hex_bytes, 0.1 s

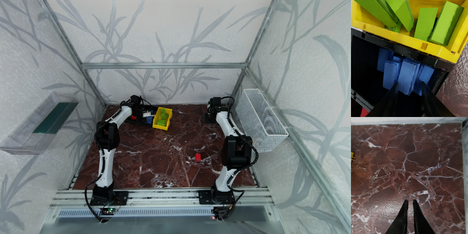R 237 733 568, 0 89 45, 100 -1 1, 8. L -235 821 656, 30 90 32, 13 29 -95, 44. Camera 881, 0 77 63, 100 0 0

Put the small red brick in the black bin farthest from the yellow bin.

800800800800800800EBE84D7B774986181380B83F
